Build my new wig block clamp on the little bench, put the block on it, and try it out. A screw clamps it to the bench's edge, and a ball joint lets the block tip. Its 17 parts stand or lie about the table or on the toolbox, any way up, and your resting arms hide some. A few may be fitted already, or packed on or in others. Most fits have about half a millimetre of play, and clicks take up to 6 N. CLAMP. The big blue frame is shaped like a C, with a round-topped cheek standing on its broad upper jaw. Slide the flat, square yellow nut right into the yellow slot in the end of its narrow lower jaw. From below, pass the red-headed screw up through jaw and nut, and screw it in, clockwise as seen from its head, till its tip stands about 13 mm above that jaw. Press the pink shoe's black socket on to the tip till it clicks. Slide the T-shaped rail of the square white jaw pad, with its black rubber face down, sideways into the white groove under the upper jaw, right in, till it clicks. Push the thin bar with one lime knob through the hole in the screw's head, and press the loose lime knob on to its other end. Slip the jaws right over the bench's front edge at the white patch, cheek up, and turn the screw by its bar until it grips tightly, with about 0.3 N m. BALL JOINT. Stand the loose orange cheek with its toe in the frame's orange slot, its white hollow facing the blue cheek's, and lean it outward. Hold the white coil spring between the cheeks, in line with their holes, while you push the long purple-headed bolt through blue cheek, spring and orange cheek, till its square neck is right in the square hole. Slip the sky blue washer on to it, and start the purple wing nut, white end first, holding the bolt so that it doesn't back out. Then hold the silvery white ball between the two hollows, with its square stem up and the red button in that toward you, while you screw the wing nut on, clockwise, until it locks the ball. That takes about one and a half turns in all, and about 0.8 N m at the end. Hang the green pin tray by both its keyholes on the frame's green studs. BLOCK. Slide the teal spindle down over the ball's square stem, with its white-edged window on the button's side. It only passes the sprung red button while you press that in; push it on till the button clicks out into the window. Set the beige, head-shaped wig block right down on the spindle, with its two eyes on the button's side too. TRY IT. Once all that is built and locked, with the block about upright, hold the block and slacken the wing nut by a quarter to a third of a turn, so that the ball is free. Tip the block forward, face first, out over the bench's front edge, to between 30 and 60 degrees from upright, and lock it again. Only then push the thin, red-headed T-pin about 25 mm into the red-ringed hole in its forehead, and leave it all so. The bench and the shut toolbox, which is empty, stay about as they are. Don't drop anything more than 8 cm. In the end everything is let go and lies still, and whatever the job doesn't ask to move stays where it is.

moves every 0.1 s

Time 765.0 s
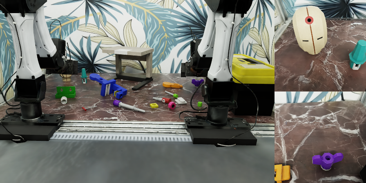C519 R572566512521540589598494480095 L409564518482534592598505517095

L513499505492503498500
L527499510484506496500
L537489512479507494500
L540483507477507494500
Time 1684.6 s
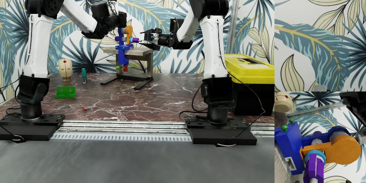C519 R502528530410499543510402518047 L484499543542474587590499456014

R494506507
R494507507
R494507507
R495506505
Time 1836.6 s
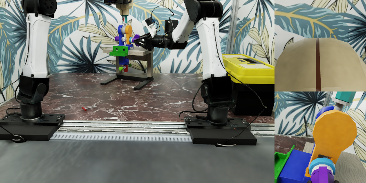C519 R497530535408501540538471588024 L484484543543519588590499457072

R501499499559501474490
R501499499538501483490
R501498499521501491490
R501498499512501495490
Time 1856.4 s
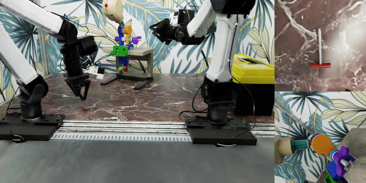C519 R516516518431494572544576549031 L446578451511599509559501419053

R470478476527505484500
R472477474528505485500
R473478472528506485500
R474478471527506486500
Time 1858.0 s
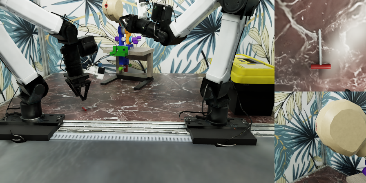C519 R484504493427477564564507576031 L446578451511599509559501419053

R502491486508503499500
R502491486507502499500
R502491486507502499500
R503491487506502500500
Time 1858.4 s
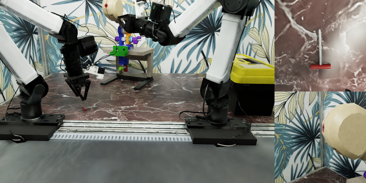C519 R482503491426476563565502576031 L446578451511599509559501419053

R504492489505502500500
R506493491504502501500
R507493492504502502500
R507493492503501502500
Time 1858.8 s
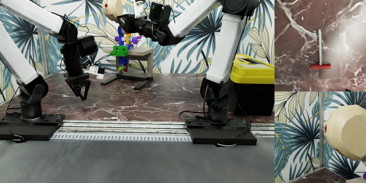C519 R482503490427476564565500576031 L446578451511599509559501419053

R507493492503501502500
R507494492503501502500
R506494494
R503495496
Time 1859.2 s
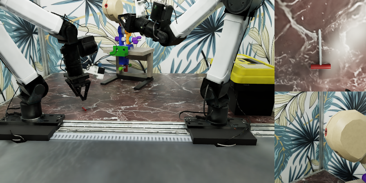C519 R483501488428473563566499575031 L446578451511599509559501419053

R501498499
hold
hold
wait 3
L504510504501500498500
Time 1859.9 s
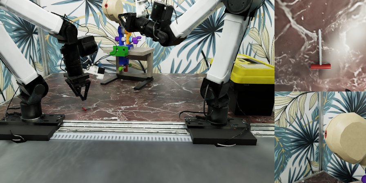C519 R483501488428472563566499575031 L446578451511599509559501419053

L508518507502500497500
L509524508502500496500
L508524506502500496500
L506517504501500497500
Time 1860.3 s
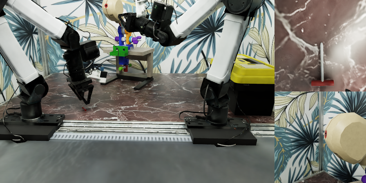C519 R483501488428472563566499575031 L449583454513599511559501419053

L503514501
L499514497499500500500
L496516493497500501500
L494516491496500502500
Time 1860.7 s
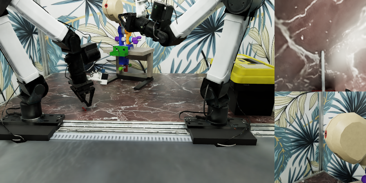C519 R483501488428472563566499575031 L450586454514598512559501419053

L494515491496500502500
L494514490496500502500
L494514490496500502500
L494512491497500502500
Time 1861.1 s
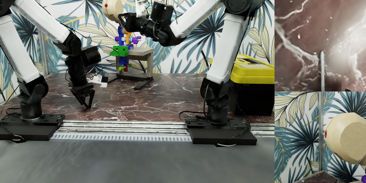C519 R483501488428472563566499575031 L449588454513599510559501419053

L494510492497500501500
L495508493
L495507492
L495507492497500501500
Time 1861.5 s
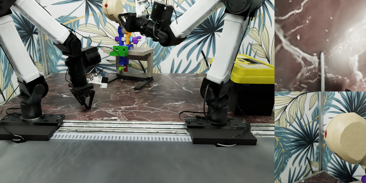C519 R483501488428472563566499575031 L449589454513599510559501419053

L495507492497500501500
L496506493
L498503495
L499501498
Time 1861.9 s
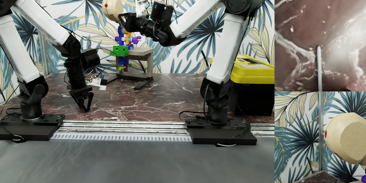C519 R483501488428472563566499575031 L448590452512599509559500419053

hold
L500501499500500500460
L500501499500500500460
L500501498499500500467
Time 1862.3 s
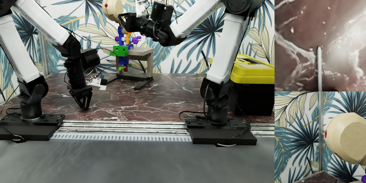C519 R483501488428472563566499575031 L448590452512599509559500419029

L499501499499500500472
L499501499499500500472
L499501498499500500472
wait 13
L495492500498499502490
L491484502497497503490
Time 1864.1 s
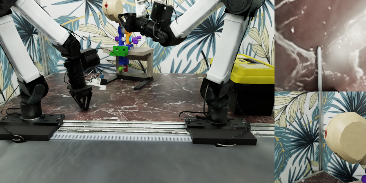C519 R483501488428472563566499575031 L448590452512599507560499420029

L490477516498494502490
L493472531502492500490
L498473537505493498490
L497481540504492500490
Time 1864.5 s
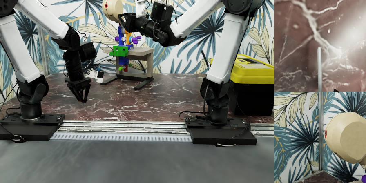C519 R483501488428472563566499575031 L445585459511599508567498426029

L493488541503491501490
L490490547503489501490
L494490536504493500490
L496489539505493500490
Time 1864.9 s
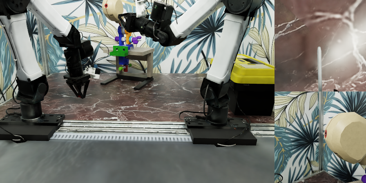C519 R483501488428472563566499575031 L441584470509599507577498436029

L495491542504492500490
L492491551504489501490
L493492542505491501490
L493491542505491501490
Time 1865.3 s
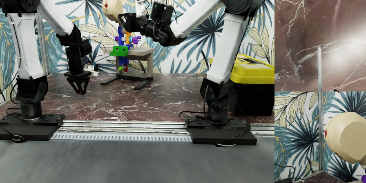C519 R483501488428472563566499575031 L439584480508599508583498444029

L491491544505490501490
L487492553504486502490
L490492540504489502490
L491493539504489502490
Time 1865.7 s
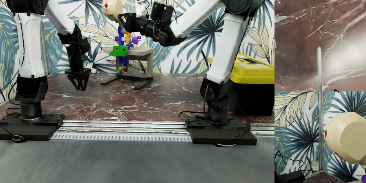C519 R483501488428472563566499575031 L436584492508599510588498453029

L489493541504488502490
L486493550504486503490
L485496550504486503490
L487499542503488503490
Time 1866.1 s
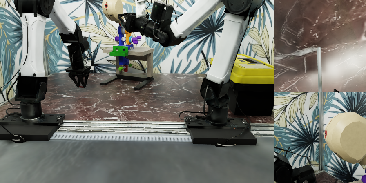C519 R483501488428472563566499575031 L433584503507599512593498463029

L489500534503489503490
L491499524503492503490
L492500521503494503490
L493501520504495503490
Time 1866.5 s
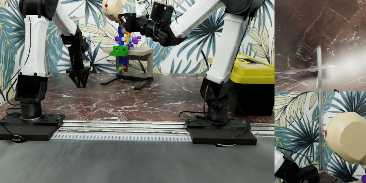C519 R483501488428472563566499575031 L432586509506599511596497471029

L493503522504495503490
L494502521504495503490
L495499520505496503490
L495498517505497503490
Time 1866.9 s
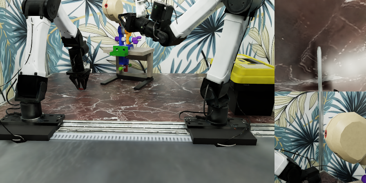C519 R483501488428472563566499575031 L431589511506599511596497473029

L495499515504498504490
L495501512504498504490
L494502511503498504490
L494502510503498504490
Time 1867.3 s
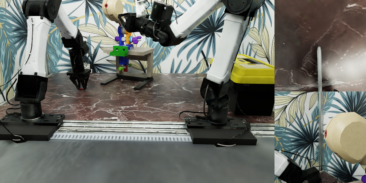C519 R483501488428472563566499575031 L431590512506599512596497474029

L494502509502498504490
L494501508502498504490
L494500508502499504490
L494499508502499504490
L494499508503499504490
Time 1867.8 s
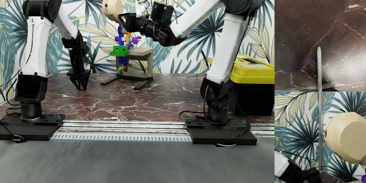C519 R483501488428472563566499575031 L431590512506599512596497474029

L494499508503499504490
L495499507502499503490
L496499506
L498499505
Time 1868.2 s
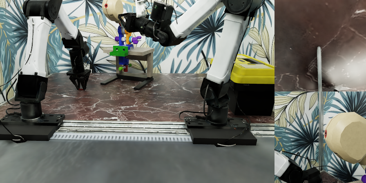C519 R483501488428472563566499575031 L430590514503599513597500474029

L499499503
hold
hold
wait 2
L501499500500500500518
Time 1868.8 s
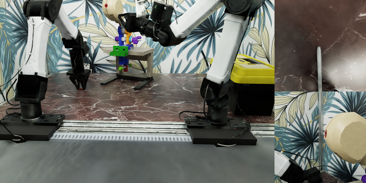C519 R483501488428472563566499575031 L430590514503599514597501475029

L501499500500500500518
L500499499500500500516
hold
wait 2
L501494499
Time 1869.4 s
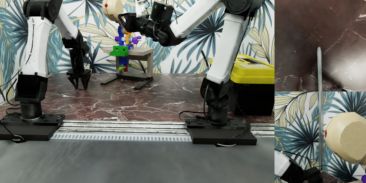C519 R483501488428472563566499575031 L430590514503599514597501475045

L501487499501500499500
L501484501510500497500
L502482505519500495500
L501480503525500493500
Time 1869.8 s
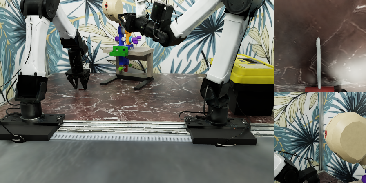C519 R483501488428472563566499575031 L429589512503599517597501475045

L502479507529501492500
L502480512531501491500
L504481513532502491500
L505481514532502491500
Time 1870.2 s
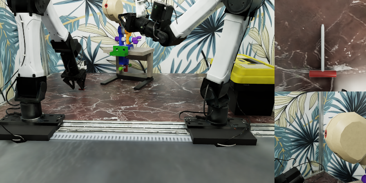C519 R483501488428472563566499575031 L427588509508591540597501477045

L506479514533503491500
L506478515534503491500
L506477515535503491500
L506476514535504491500
